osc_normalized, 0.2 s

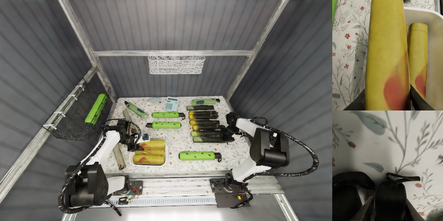R 281 -366 23, -2 2 -100, -100 1 2, 39. L 218 213 108, 2 -57 -82, -100 -6 1, 44. Camera -53 57 795, 63 -1 -77, -2 -100 -1

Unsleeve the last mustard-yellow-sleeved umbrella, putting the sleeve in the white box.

[0.000, 0.000, 0.000, 0.000, 0.000, 0.000, 1.00, -0.109, -0.006, 0.002, -0.026, -0.015, -0.079, 1.00]
